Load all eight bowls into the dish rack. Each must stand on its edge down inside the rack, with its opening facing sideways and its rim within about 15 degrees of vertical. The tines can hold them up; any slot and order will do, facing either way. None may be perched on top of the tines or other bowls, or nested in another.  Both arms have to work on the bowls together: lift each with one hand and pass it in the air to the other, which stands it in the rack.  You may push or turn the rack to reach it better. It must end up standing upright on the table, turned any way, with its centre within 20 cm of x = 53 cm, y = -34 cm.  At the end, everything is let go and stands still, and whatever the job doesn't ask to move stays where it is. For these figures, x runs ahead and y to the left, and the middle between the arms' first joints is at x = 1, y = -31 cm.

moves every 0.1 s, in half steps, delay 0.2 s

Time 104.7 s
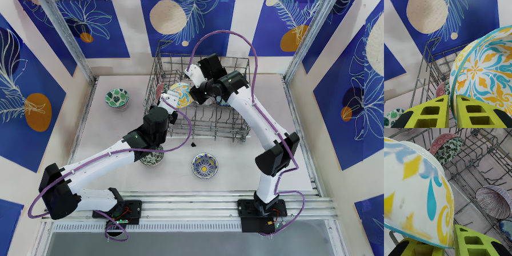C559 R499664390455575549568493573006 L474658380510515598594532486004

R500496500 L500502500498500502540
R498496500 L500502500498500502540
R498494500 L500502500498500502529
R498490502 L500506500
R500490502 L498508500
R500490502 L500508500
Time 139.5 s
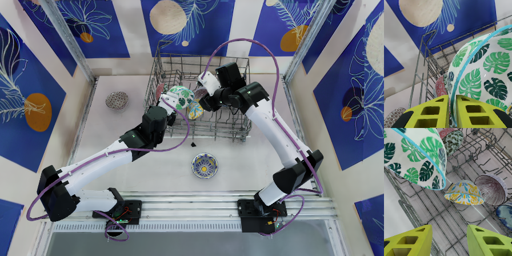C559 R510662380451572550566493575030 L473660380512521597592535482004

R495510503 L504492503
R495510503 L502498502
R495510503
R495510503
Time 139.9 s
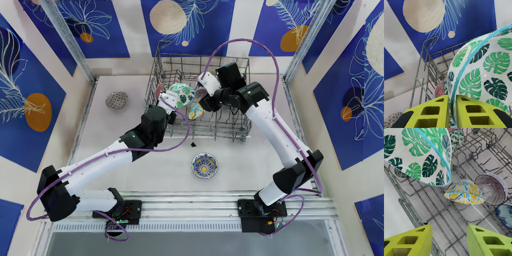C559 R510662380452572550566492575030 L474657380512517598593532483004

R497510504
R497510504
R497506506
R497502506
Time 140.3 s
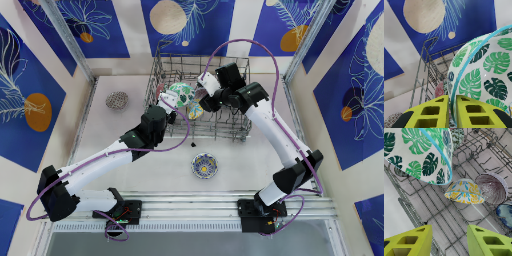C559 R510662380452572549566493575030 L474657380512517598593532483004

R497500506
R497496504
R498496502
hold
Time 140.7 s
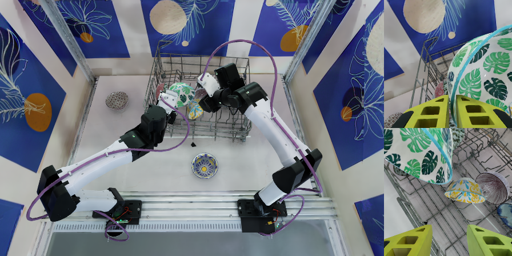C559 R510663380452573549566493575030 L474657380512517598593532483004

hold
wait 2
R480504521500496500510
R459510543500492498510
R442504556502492500506
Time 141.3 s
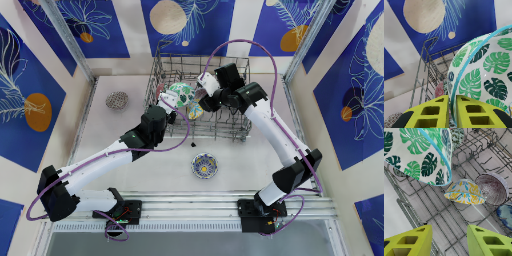C559 R509664381452573549566492575034 L474657380512517598593532483004

R439490554506494503500
R449472531507494505500
R459458515509494508500
R475464503507496505500
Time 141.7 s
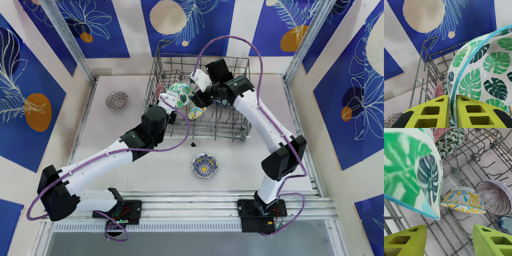C559 R503668390453575547564493576040 L474658380512517598593532483004

R484474497505498505500
R489486494
R489488494
R489488494
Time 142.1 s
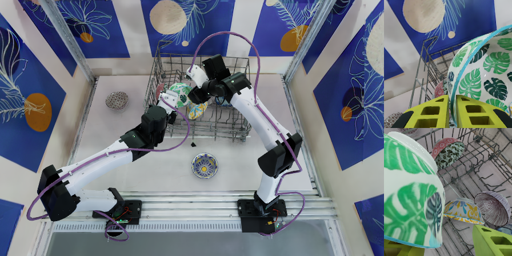C559 R500665392451572549563491577040 L474658380512517598593532483004

R489488494
R493488495
R496488499
R500488500
R500488500
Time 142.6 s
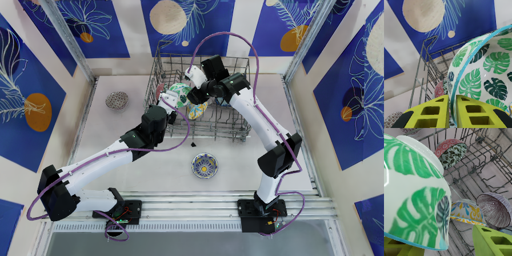C559 R499665391450572548563491578040 L474658380512518598593532483004

R500492500
R500496500
hold
hold
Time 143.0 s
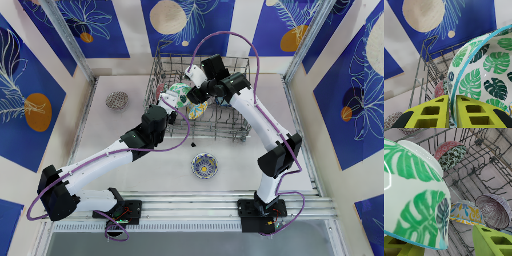C559 R498664391450571549563491578040 L474658380512518598593532483004

hold
R500498500500500500460
R500498500500500500460
R500498500500500500483
R503496505
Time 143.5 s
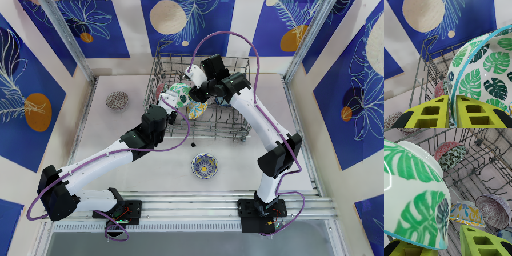C559 R498664391450571549562491578012 L474658380512517598593532483004

R504496503
R504496503
R502496502
R500496502
R500496500
hold
hold
R500496500
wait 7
L500502500500500502540
L500502500500500502540
L500502500500500502529
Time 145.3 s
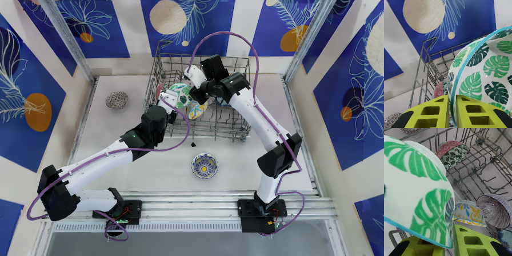C559 R498664390450572548562491578006 L474657380512517598593531483010

hold
hold
hold
hold
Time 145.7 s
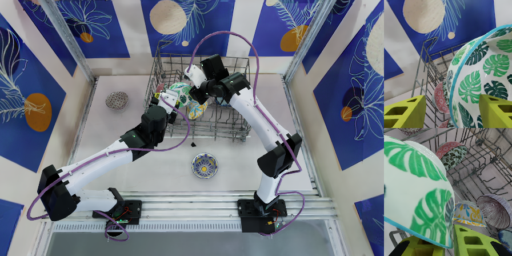C559 R498664390450571549563491578006 L474657380512517598593531483045

hold
R484488542514494501496 L489504473498498502500
R470474584528488503496 L477506449495494503500
R486472605540488502496 L488530426484506499500
R510484608547490499496 L499554418473516493500
R535496584546492494496 L509600430457520490500
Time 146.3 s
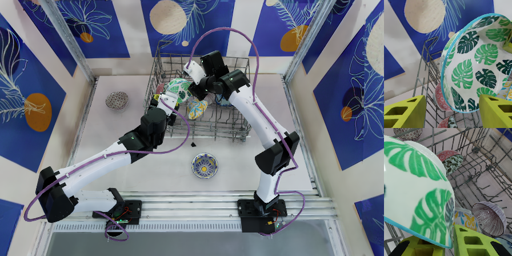C559 R496660399447566554561486578006 L474656375513517598593531482045

R544500569548494493496 L519640441443524489500
R548492548548494493496 L528660448431524489500
R551466532554492494496 L534662447425524486500
R552442524560492495496 L541650447424518482500
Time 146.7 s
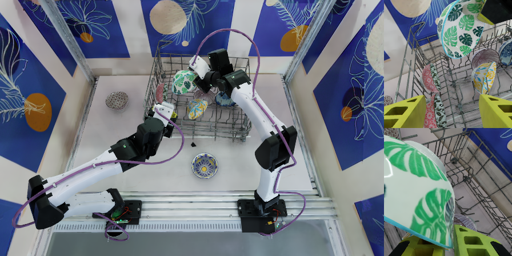C559 R504668411450561562560472575006 L475668366523534591593521469045

R554438518564494496496 L543652447422514483500
R553450512560496493496 L541646445417508484500
R553464508557496490496 L539634442417502484500
R555474502555498488496 L540616438419496485500
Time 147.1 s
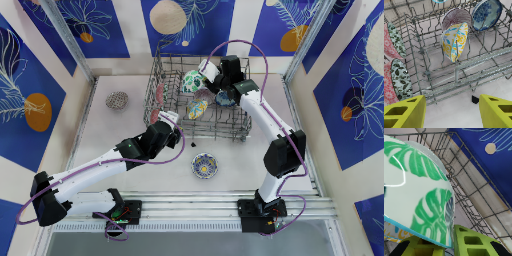C559 R513667413452550572558457569006 L480683361533555577591503459045

R556478496553498488496 L542598439420492483500
R555480490553500488496 L543584437422488483500
R552478485553500488496 L541580433421486485500
R550482481553502490496 L534578427420484491500
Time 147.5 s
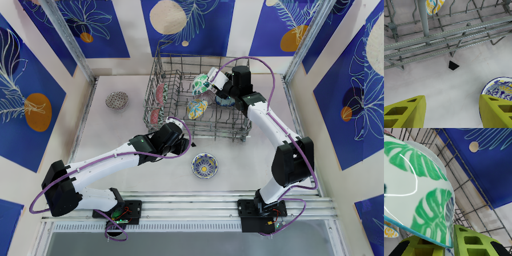C559 R523671412455541579555443561006 L486700354536577553591484462045

R549486479551502489496 L531576424420482495500
R543502478543502490496 L526566426425482498500
R537514476534502492496 L522560427431482501500
R524524480525502495496 L512548435440484503500
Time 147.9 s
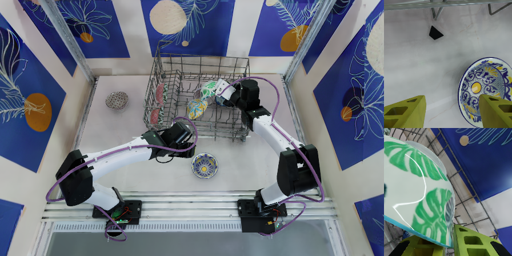C559 R532677409458531585552431551006 L492711347537589528592469477045

R513532484519502496496 L507538442448484506500
R506520491515500497496 L501528451458488506500
R503512496513500498496 L498522457466492506500
R502508498511500498496 L495520462474496507500
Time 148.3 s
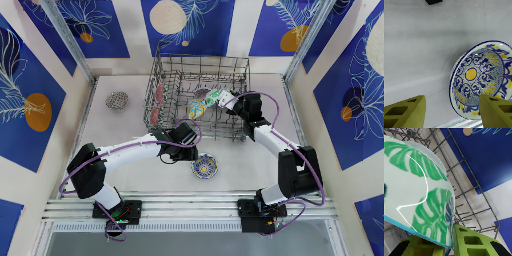C559 R536686405460529587550427547006 L495717341535593510593465494045

R502514498509500498496 L494518466476498508500
R502518498 L493518470480498506500
R502518498 L493516472482500507500
R502516500 L493516472482500507500
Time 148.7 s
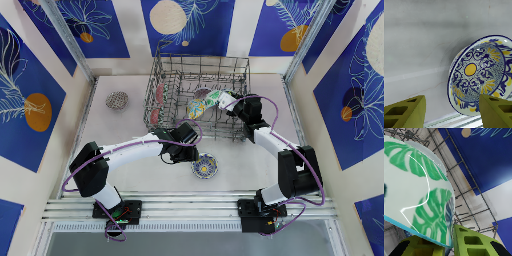C559 R536686405460526588550426545006 L495718339535593507594465497045

R502516500 L493516472482500507500
R502516498 L494512477485500505500
R502518498 L497506483491500502500
R502516498 L498502491
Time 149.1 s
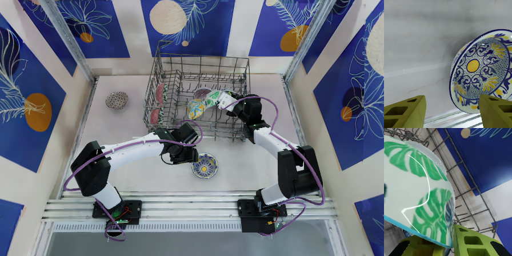C559 R536686405460525588550425544006 L495720337533594501594467500045

R502508500
hold
R502494502
hold
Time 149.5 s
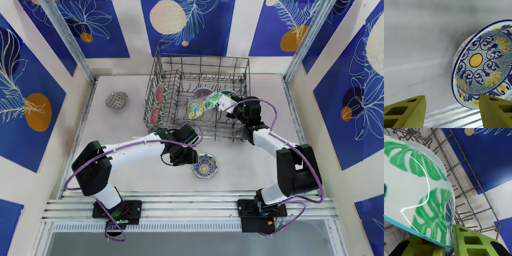C559 R536688405460525588549425544006 L495720336533594499594467500045

hold
hold
hold
R507520497501502496496 L511512508502500498500
